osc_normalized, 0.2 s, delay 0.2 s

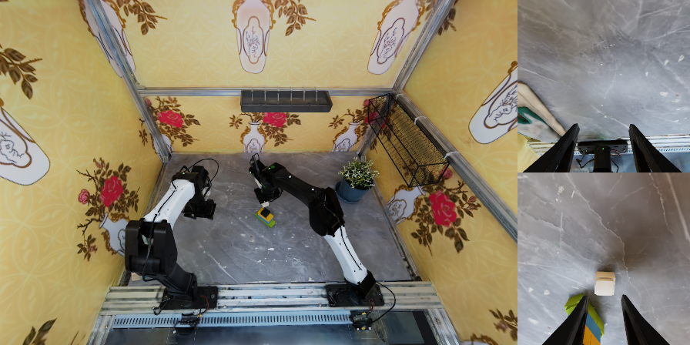R 395 14 52, 15 6 -99, 40 -91 1, 46. L 271 276 117, -2 0 -100, -9 -100 1, 67. Camera -133 58 885, 64 -1 -77, -2 -100 0

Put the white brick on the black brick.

[0.002, -0.003, -0.010, -0.003, -0.003, -0.006, 0.01, 0.000, 0.000, 0.000, 0.000, 0.000, 0.000, -0.47]
